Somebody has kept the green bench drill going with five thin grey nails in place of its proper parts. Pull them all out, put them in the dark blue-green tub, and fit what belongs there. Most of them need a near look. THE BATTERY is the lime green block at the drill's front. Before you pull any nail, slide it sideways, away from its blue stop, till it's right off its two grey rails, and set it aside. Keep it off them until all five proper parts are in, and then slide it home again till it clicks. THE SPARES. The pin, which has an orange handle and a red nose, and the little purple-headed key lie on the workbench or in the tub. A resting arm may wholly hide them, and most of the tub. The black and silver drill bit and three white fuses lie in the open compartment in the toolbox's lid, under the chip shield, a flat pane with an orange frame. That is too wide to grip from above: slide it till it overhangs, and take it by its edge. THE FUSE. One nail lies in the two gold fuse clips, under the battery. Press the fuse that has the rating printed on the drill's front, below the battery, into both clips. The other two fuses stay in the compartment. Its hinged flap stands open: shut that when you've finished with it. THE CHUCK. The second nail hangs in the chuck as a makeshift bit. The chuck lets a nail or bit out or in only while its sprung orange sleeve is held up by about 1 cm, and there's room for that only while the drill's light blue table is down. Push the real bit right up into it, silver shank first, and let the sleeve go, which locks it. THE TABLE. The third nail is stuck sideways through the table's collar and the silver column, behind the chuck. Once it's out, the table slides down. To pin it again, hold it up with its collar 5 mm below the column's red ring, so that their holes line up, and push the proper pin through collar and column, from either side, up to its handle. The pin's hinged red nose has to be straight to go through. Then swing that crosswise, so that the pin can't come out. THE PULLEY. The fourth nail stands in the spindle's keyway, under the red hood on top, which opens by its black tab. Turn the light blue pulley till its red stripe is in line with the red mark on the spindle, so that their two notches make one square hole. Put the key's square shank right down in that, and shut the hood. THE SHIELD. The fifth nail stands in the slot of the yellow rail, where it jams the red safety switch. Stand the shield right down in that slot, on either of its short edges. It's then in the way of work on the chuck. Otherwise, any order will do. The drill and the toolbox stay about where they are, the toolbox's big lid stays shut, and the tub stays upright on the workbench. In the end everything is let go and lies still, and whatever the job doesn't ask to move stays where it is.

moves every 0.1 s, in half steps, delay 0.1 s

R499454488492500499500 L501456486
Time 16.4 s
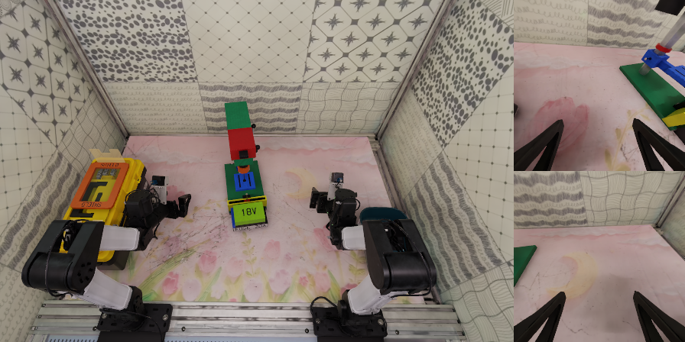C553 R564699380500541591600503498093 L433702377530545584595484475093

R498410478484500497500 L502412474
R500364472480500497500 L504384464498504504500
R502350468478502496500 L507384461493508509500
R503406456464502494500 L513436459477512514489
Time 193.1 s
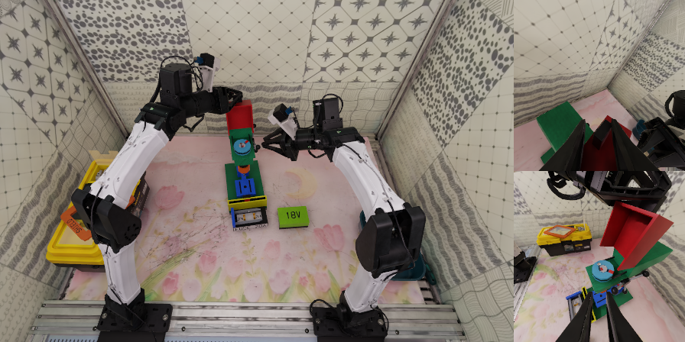C553 R509641382411536527529500596024 L490618409573526564568461438035

R470502506504532506517 L502512500
R469472512515540507511 L500510502
R475448520523544508516 L502510500
R482444527525546510511 L500510500
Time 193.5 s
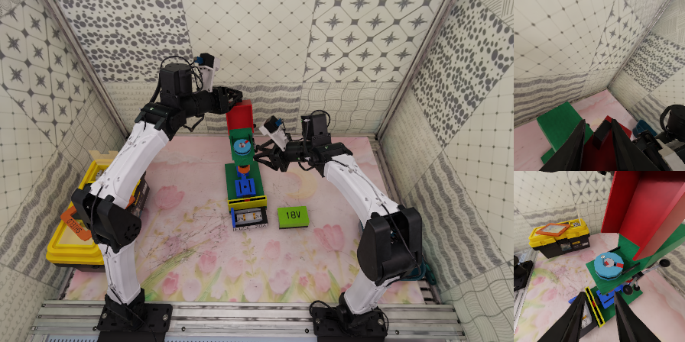C553 R502649380415539535541506591045 L490618409573526564568461438035

R492446529521536509506 L502510500
R496454528519534509509 L500510500
R498456524517532509509 L500510500
R495460518517530509505 L500510500
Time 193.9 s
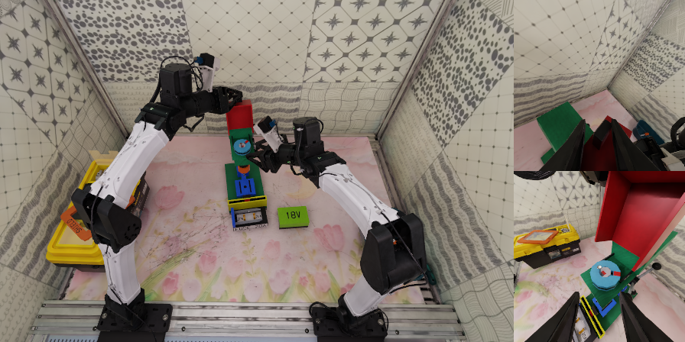C553 R499649382420537548553504585059 L490618409573526564568461438035

R493456515517530509509 L500510500
R495450516519530509509 L502510500
R497448514519530509500 L500508500
R503446514519524509500 L502508500
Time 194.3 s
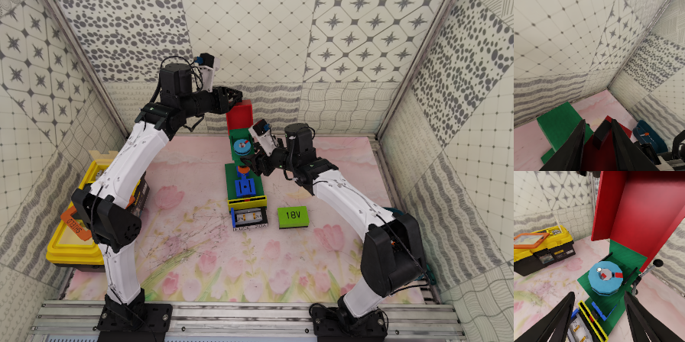C553 R496651382425536555561504580068 L489618409573526564568461438035

R509446513517520509500 L500506500
R513444511517516509500 L500506498
R511446507517512507500 L500506498
R508446503515508507500 L502506498
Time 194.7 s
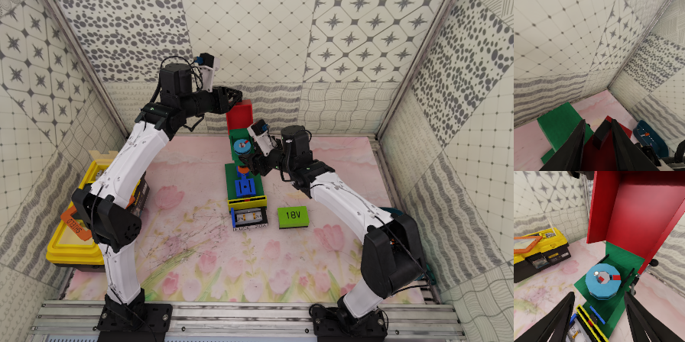C553 R496651384428535560565503576068 L489618410573526564568461438035

R506448504515508507500 L500506498
R506452502515506507500 L500506500
R502466502510504505500 L500506500
R500486502 L500506498
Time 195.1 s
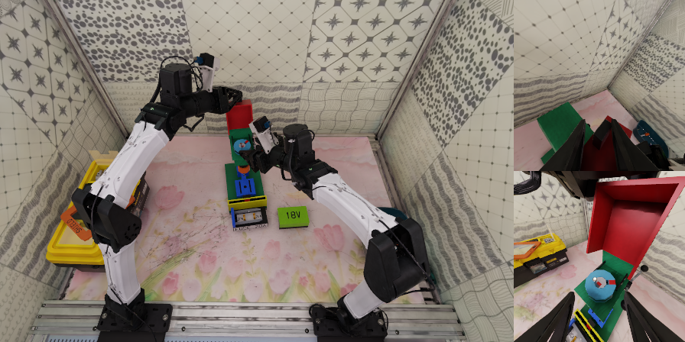C553 R497644384429529564567500574068 L489618410573526564568461438035

L500506500
R500508502 L500506500
R500508502 L500506500
R500508500 L500506498
R500508500 L500506498
R500508502 L500506500
R500508502 L500506500
R500508502 L500506498
R500508502 L500506498
R500508502 L500506498
R491514509498498498500 L500506500
R483518517 L500506498
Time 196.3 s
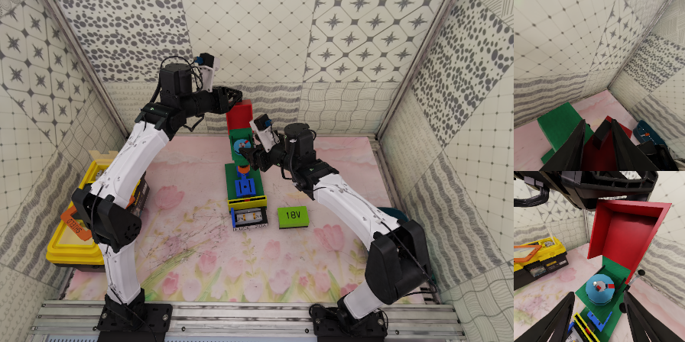C553 R497643384429528564567500574068 L489618410573526564568461438035

R476522524498496498500 L500506500
R472512524 L500506498
R475490518506496502500 L500506498
R477480516508496503500 L500506498
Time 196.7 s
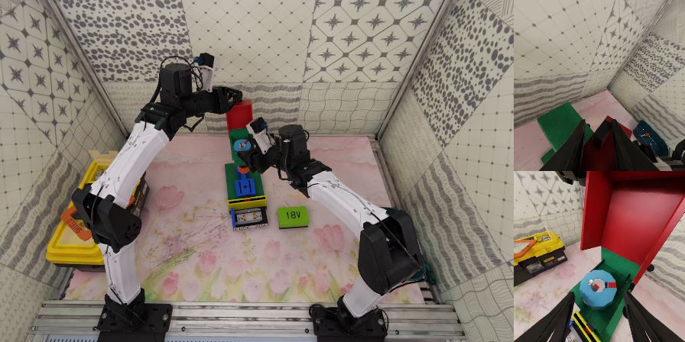C553 R494651387429533562566502575068 L489618410573526564568461438035

R479476515510496503500 L500506498
R481480515510496503500 L500506498
R483484511508496503500 L500506498
R485486509508496503500 L500506498
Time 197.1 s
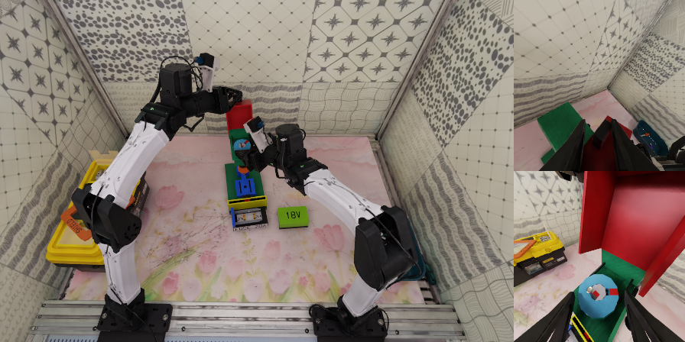C553 R493651388429533562566502575068 L489618410573526564568461438035

R484490507508496503500 L500506498
R484492507506496504500 L500506498
R486492505506496502500 L500506498
R486492501506496502500 L500506498
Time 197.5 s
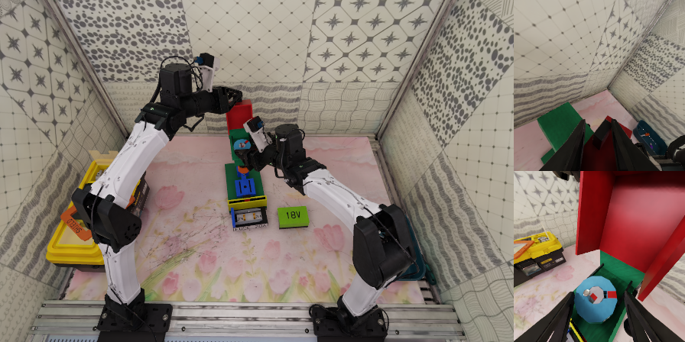C553 R493651389429531563567501575068 L489618410573526564568461438035

R486492501504494502500 L500506498
R486492501504494502500 L500506498
R486492499504494502500 L500506498
R486492499504494502500 L500506498
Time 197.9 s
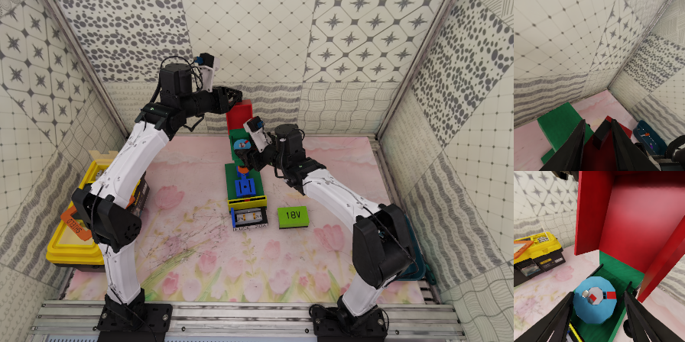C553 R493651390429531563567501574068 L489618410573526564568461438035

R488492497504494502500 L500506498
R488492497504494502500 L500506498
R488492495502494502494 L500506498
R490492495502494502494 L500506498
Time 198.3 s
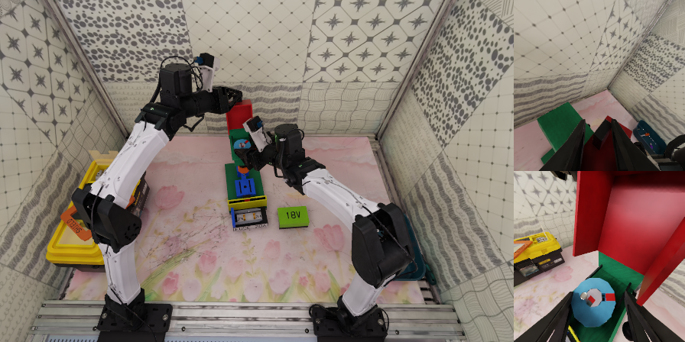C553 R493651390429531564567500574067 L489618410573526564568461438035

R490492495502494502488 L500506498
R490492495502494502494 L500506498
R490492495502496502494 L500506498
R490492495502496502494 L500506498
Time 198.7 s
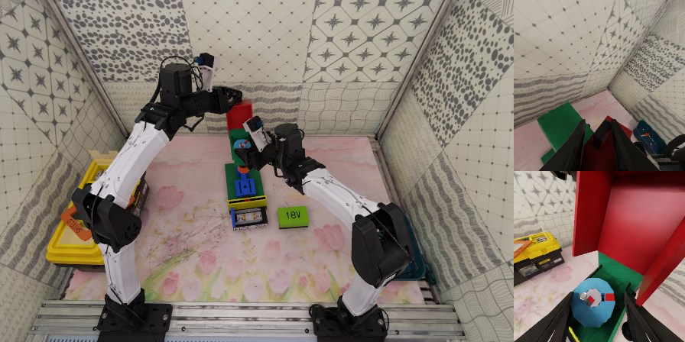C553 R493651390429531564567500574067 L489618410573526564568461438035

R490492495502496502504 L500506498
R490492495 L500506498
R490492495 L500506498
R490492495 L500506498
R490492495 L500506498
R490492495 L500506498
R490492495 L500506498
R490492495 L500506498
R490492495 L500506498
R490492495 L500506498
R490492495 L500506498
R490492495 L500506498
R498498500500498500514 L500506498
R506502506500502498506 L500506498
R508504505 L500506498
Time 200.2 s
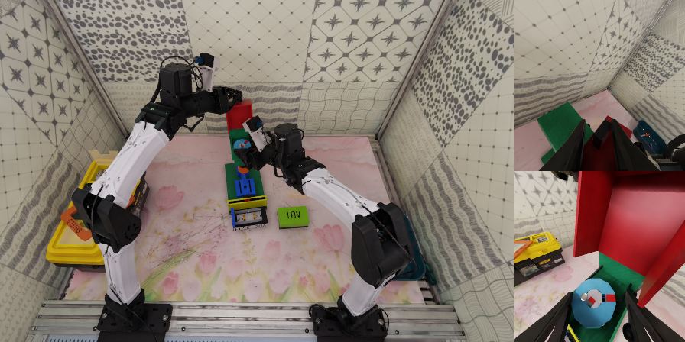C553 R492651390428531563566500575077 L489618410573525564568461438035

R512504503 L500506498
R510504501 L500506498
R510504501 L500506498
R504496498498502500500 L500506498
R499488492498500500500 L500506498
R497480490500498502500 L500506498
R495472488 L500506498
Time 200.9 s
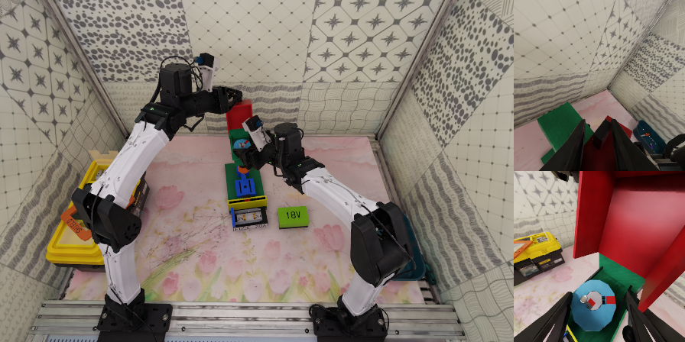C553 R492651391429531563566500575073 L489618410573525564568461438035

R495472488 L500506498
R497474490 L500506498
R499480490 L500506498
R512490497 L500506498
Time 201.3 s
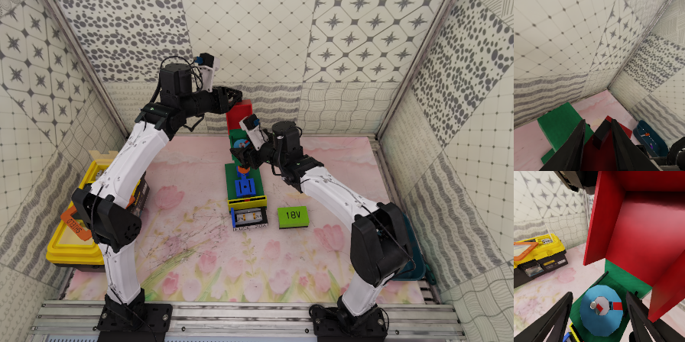C553 R489649389426529560563500578073 L489618410573525564568461438035

R518496505498506500500 L500506498
R519502507498508500500 L500506498
R517506507500508500500 L500506498
R515512507500508500500 L500506498
R517512509500508500500 L500506498
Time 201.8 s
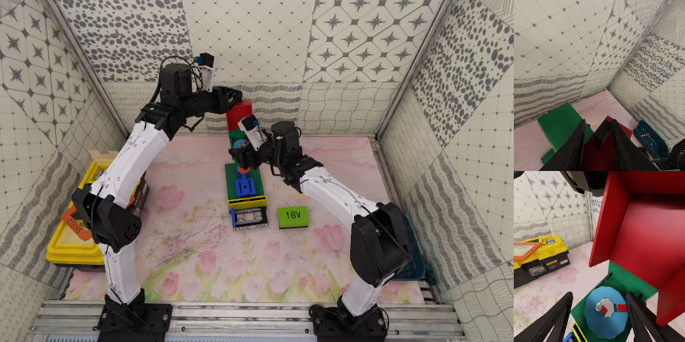C553 R489648389425529560562500578073 L489618410573525564568461438035

R519512509498508500500 L500506498
R519512509498508498500 L500506498
R517512507498508498500 L500506498
R517512507498508498500 L500506498
R517512507498508498500 L500506498
R517512507498506498500 L500506498
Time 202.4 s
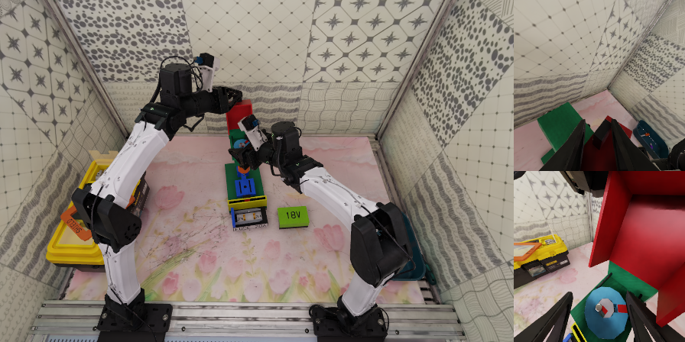C553 R489649389425529560562500578073 L489618410573525564568461438035

R512510503498506498500 L500506498
R510502503500504500494 L500506498
R508502501498504500494 L500506498
R508502499498502500488 L500506498
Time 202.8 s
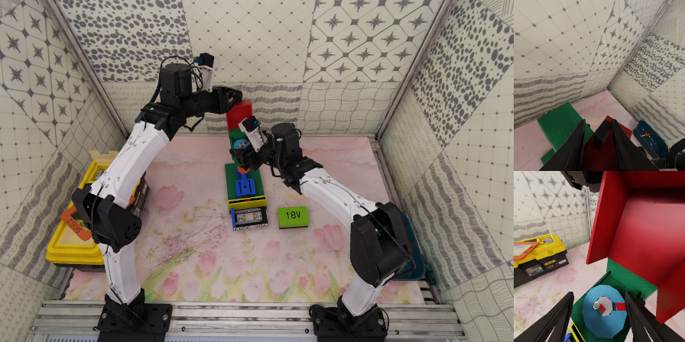C553 R489650389426528561564499577068 L489618410573525564568461438035

R506502498496502500488 L500506498
R504504496496500500488 L500506498
R500502494496500500488 L500506498
R498504494498498498488 L500506498
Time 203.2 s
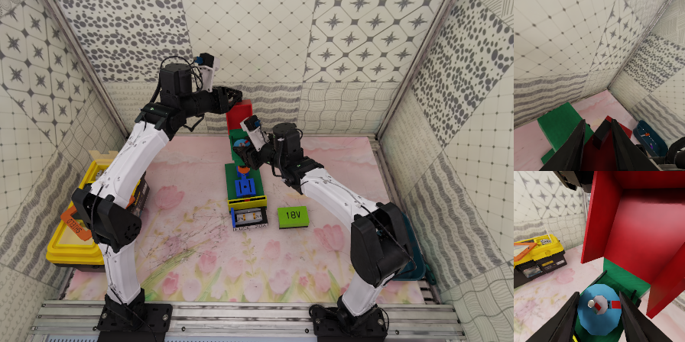C553 R490650390427528562565499576052 L489618410573525564568461438035

R498504494498498498488 L500506498
R498502494498498498494 L500506498
R498504494498498498494 L500506498
R500502494498498498494 L500506498
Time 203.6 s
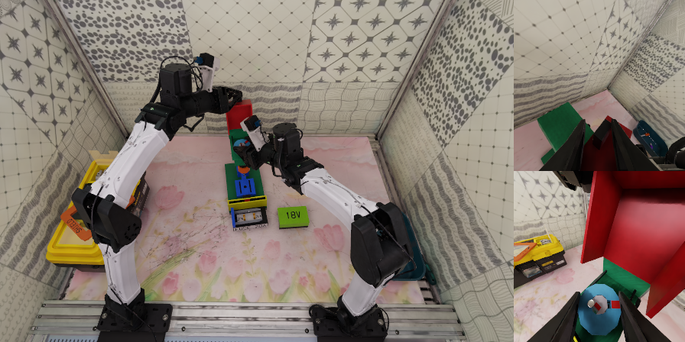C553 R490650390427528562565499576052 L489618410573525564568461438035

R500502496498498498504 L500506498
R500504496 L500506498
R500504496 L500506498
R500502496 L500506498
R500502496 L500506498
R500502496 L500506498
R500504496 L500506498
R500502496 L500506498
R500502496 L500506498
R498502496 L500506498
R498502496 L500506498
R500502496 L500506498
R500502498498512500500 L500506498
R500502498498526500500 L500506498
R504502500498540500500 L500506498
R506502504498546500500 L500506498
R508502503498548500500 L500506498
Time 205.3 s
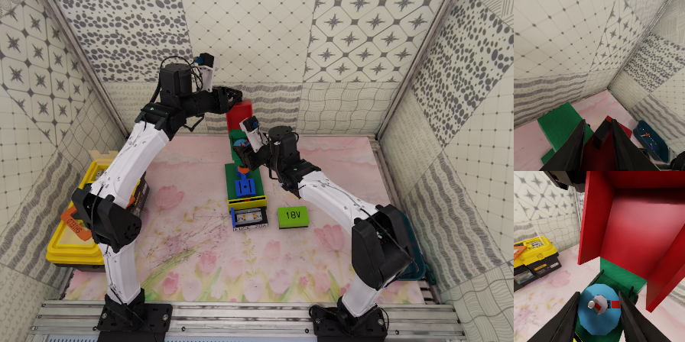C553 R490650390438529573576499565052 L489618410573525564568461438035

R508502501498548500500 L500506498
R508504501498548502500 L500506498
R508502501498550502500 L500506498
R508502501500550502500 L500506498
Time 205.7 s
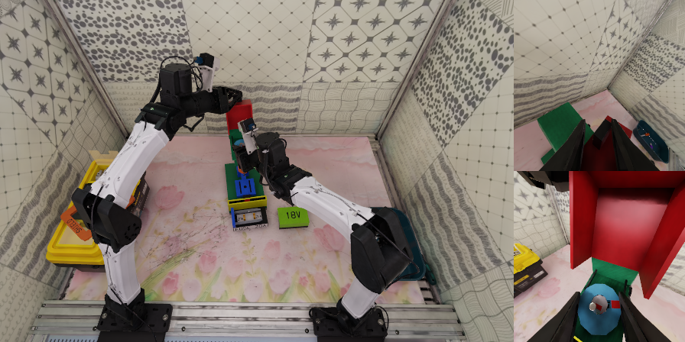C553 R491650390455529585588499547052 L489618410573525564568461438035

R508502501498550500500 L500506498
R506502502498550500500 L500506498
R506502502498552500500 L500506498
R506504502498554500500 L500504498
